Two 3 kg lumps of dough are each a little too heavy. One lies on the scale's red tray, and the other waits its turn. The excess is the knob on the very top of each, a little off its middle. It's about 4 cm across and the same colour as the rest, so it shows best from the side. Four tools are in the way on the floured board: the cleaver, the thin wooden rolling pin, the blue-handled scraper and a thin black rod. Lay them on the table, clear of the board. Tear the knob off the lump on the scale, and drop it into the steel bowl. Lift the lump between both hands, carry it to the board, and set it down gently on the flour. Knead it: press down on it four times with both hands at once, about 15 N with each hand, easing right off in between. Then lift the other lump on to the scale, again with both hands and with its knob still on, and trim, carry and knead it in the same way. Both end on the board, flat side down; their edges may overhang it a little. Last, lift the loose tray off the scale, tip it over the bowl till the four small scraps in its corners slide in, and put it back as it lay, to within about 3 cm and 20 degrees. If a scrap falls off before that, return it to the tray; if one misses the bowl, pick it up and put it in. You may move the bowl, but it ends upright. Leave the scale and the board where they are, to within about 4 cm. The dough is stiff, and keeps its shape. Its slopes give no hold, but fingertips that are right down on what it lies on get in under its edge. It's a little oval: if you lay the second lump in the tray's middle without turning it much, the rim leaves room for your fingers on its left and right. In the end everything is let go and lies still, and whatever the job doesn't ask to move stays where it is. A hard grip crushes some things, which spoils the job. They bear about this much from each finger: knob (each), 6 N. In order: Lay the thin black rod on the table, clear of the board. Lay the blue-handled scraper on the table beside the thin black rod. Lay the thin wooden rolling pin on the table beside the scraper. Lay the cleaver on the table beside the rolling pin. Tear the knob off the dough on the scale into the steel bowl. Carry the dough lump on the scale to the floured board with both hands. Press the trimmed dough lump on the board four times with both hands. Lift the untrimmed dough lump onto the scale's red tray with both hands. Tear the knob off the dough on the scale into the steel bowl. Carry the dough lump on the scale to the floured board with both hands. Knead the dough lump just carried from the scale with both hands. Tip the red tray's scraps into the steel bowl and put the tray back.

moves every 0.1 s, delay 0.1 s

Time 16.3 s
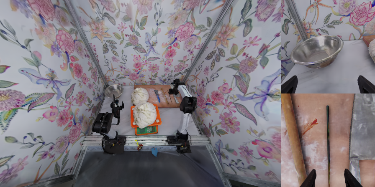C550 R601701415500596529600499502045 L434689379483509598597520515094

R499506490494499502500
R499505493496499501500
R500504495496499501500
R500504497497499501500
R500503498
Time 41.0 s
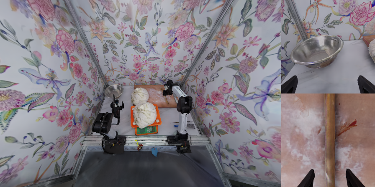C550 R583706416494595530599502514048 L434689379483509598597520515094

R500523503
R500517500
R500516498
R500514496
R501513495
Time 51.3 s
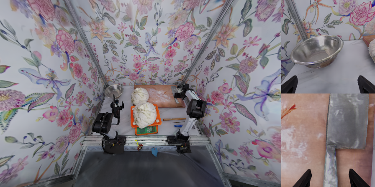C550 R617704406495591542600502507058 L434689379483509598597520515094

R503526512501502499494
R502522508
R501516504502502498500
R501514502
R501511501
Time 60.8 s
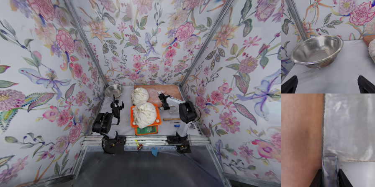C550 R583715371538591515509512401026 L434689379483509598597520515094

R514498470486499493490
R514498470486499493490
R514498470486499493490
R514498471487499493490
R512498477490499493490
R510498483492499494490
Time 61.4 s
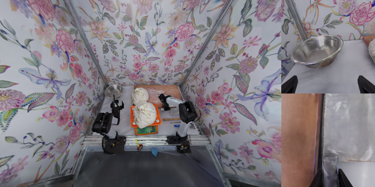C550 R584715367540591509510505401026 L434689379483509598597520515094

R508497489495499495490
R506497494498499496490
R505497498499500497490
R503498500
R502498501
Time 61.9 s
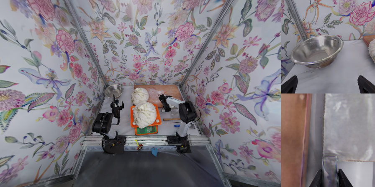C550 R586715363543590503510499401026 L434689379483509598597520515094

R500498502
R499498503
R499499502
R499499502
R499499502
R499499502
R499499502
R499499502
R499499502
R499499502
hold
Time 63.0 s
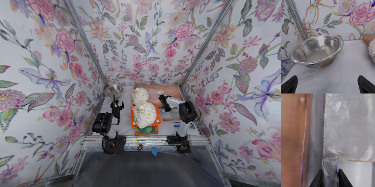C550 R586715363544590503510499401026 L434689379483509598597520515094

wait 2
R500504501
R500507501
R500511501
R500515501
R500517500
R501518498
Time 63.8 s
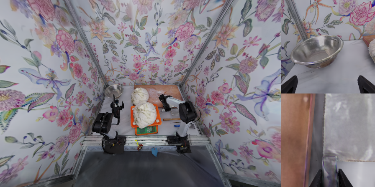C550 R586715364543590505510501401026 L434689379483509598597520515094

R501518496
R502517495
R502514495
R502513495
R502512495
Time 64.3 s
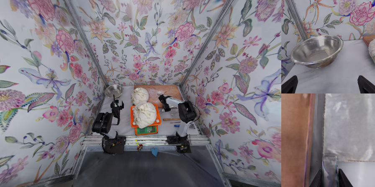C550 R586717365543590506510501401026 L434689379483509598597520515094

R502512495
R502512495
R502510495
R501506497
R500502499
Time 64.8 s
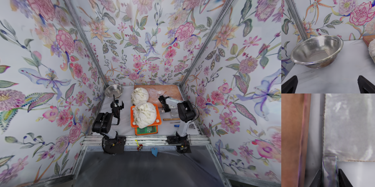C550 R586720363544590504510499401026 L434689379483509598597520515094

hold
hold
hold
hold
R500499499500500500514
R500499499500500500514
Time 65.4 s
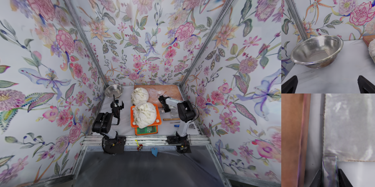C550 R586720363544590504510500401026 L434689379483509598597520515094

R500497499500500500513
R498497499
R497486499
R496475499
R494466501501498504500 L503498499499501500500
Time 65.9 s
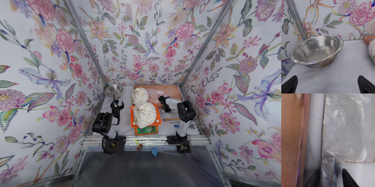C550 R588719363547588503511498401039 L434689379483509598597520515094

R493460502504497505500 L506495499499502499500
R490464500505492508508 L516487495496505498495
R487471497506486511508 L524481491494507497495
R483476496507482513512 L531477487492509496493
R478480494507479515508 L532482484490509496500
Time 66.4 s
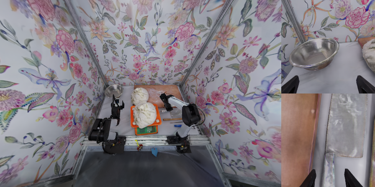C550 R588706363543590511517504402048 L439681377488508599598519510089

R471481498509476517512 L531491479485509496493
R466480501510474519508 L531495474483509497495
R462478501511472520513 L531492467483510497493
R459475502512470522509 L531489462484510497495
R453472501513467523515 L532488456484510497491
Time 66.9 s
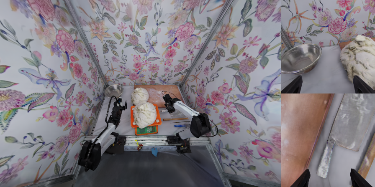C550 R583698359525592529540517410067 L453668368505513599599514493078

R449469500515465525511 L533488452484510497494
R445467500516462525516 L533489450485509498491
R442466499517461526510 L531490450486508499494
R440465499517460526508 L528492453488506499495
R439465498518459527500 L525494458490504500500
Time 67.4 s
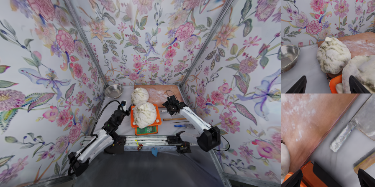C550 R570688356491589545562540433090 L473656348529521593595506469066

R439465497519459527500 L523495466493502500500
R440465496520459528500 L523494474496501499500
R441464496521460528500 L526496485498500499500
R444462496522460529500 L530498491500501498500
R449462496521464527500 L529498499501501497500
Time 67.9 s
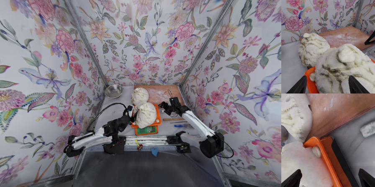C550 R554683353451576544570564467092 L489655334543528586589503455065

R455461496521467525500 L529494503503502495500
R463463496519473521500 L522491505503501494500
R470467497516478518500 L518491504503502494500
R478473498513484514500 L511492502503501495500
R483477500511488512500 L506493501502501497500
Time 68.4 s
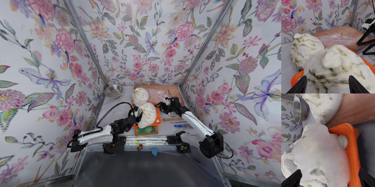C550 R544677352428559536562578493092 L498656335545527585588503453065

R487481500509490510500 L503495500
R488482501508491509500 L501498500
R489482501508492508500
R489483501507492508500
R490484501507493507500
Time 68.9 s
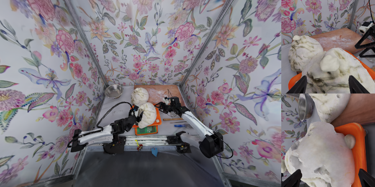C550 R542676351424556535559581499092 L499655335546525585588501453065

R492487500505495506500
R494490500504496504500
R496494499502498503500
R498497499
hold
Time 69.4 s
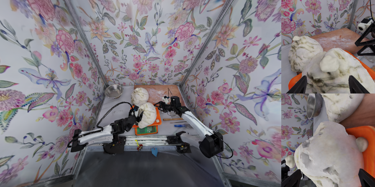C550 R540672352419549533554584506092 L499655335546525585588502452065

hold
R501502499
R501502499
hold
hold
hold
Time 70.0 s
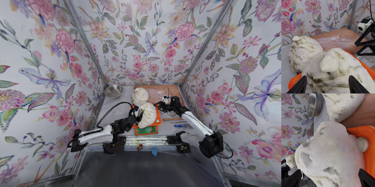C550 R540672352419549533553584506092 L499655335546525585588502452065

hold
L503502504
L506503507
L511506513500501500491
L512507518500501500491
L514508521500501500494
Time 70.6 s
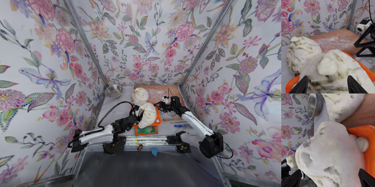C550 R540672352419548533553584506092 L501655337547524585588501452058

L515508520
L513504516
L510501513501502498500
L506502508
L503504505
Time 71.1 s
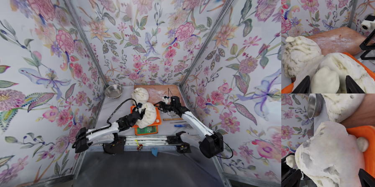C550 R540672352419549534553584506092 L506659344547526584587502451055

L501504503
L500505502
L499504503
L499504503
L499505503
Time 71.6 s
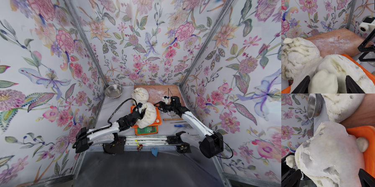C550 R540672352419549534553584506092 L507659344549525584586501450055

L498505503
L498504502
L499503501
hold
hold
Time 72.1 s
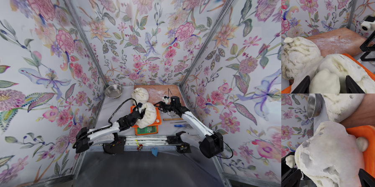C550 R540672352419549534554584506092 L507660345548525584587501450055

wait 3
L498499501
L497499502
L497500501500500500487
L499500500500500500487
L500499499500500500493
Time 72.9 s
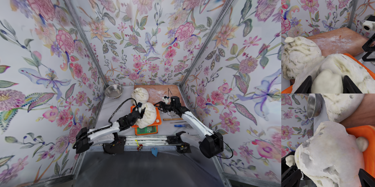C550 R540672352419549534554584506092 L506661346548525584587501451046

hold
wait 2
L499499499500500500493
L499499499500500500493
L499500499500500500495
hold
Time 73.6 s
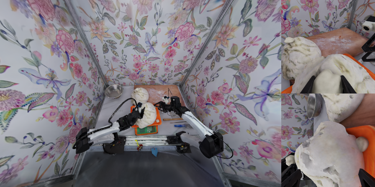C550 R540672352419549534554584506092 L506660346548525584587501451038

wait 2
L501490499502501496500
L503479499504501492500
L504474499505501491500
L504468500506501489500
L503466501506500489500
L503464501506500489500
L503462500506501489500
L502461501506500489500
L502460501506500490500
L503459500505501490500
L503458500505501490500
L503457500505501490500
L503456500506501490500
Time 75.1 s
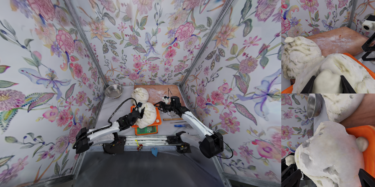C550 R540672352419549534554584506092 L506660345547527584587502450037

L503454500506500490500
L503454500506500489500
L503454501507500488500
L503454502507500487500
L503455502507500487500
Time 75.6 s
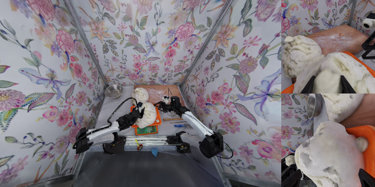C550 R540672352419549534554584506092 L506660345547529583586503450037

L503454502507500487500
L504454501507500487500
L504455501507500487500
L504455501507500487500
L503455502508500487500
L503450503508499485500
L504445503509499483500
L504446503509499483500
L504446503509499483500
L504446503509499483500
L504446503509499483500
L504446503509499483500
L504447503509499483500
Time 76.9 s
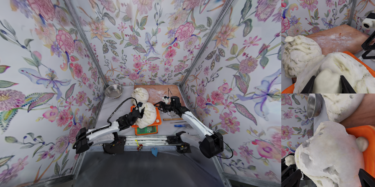C550 R540672352419549534554584506092 L506660345547529583586504450037

L504449503509499483500
L502474502505500490500
L504520502498500504500
L507543503493501512500
L506541501493501512500
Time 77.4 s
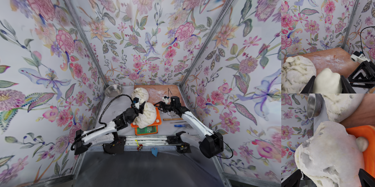C550 R540672352419549534554584506092 L506638346550506586586489451037

L502527500495501508500
L500513498498501504500
L500505499
L500503499
hold
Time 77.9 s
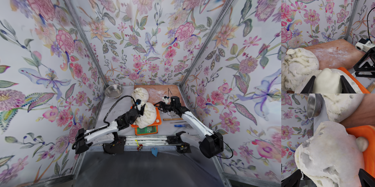C550 R540672352419549534554584506092 L507646346549515586587495451037

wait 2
L495501504499500500500
L490504508498499501500
L475511521496497502500
L463517532494494502500
L453524541492493503500
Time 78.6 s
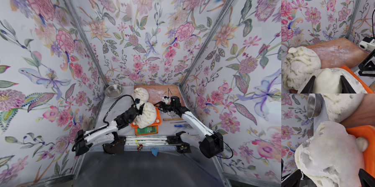C550 R540672352419549534554584506092 L502648350547517587588495453037

L451527543491495503500
L451529543491497503500
L454530544491499504500
L457531544491501504500
L458529545492502504500
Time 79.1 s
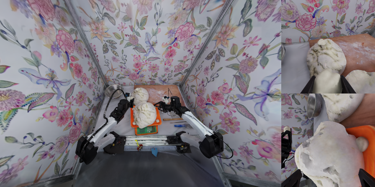C550 R540672352419549534554584506092 L477660370531530590595493470037

L458522547495502503500
L458513549498502502500
L458504553501501502500
L456500556503500502500
L454502557502500503500
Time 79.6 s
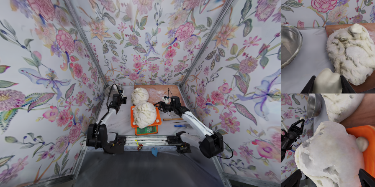C550 R540672352419549534554584506092 L455677387523548585597491478037

L451505557501499504500
L449508557500499505500
L448511556500498505500
L448515555498497505500
L447520553495496505500
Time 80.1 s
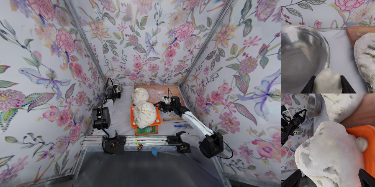C550 R540672352419549534554584506092 L433685409516553583599494485037

L450522547494496505500
L453522542493495506500
L462523530493496505500
L469523522493496505500
L474530514495497504500
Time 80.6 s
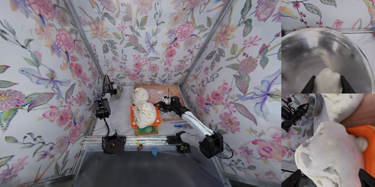C550 R540672352419549534554584506092 L416693426508559580600497492037

L475536512496498503500
L478532510498498502500
L480523511
L486506511503499503500
L489495512505500503500
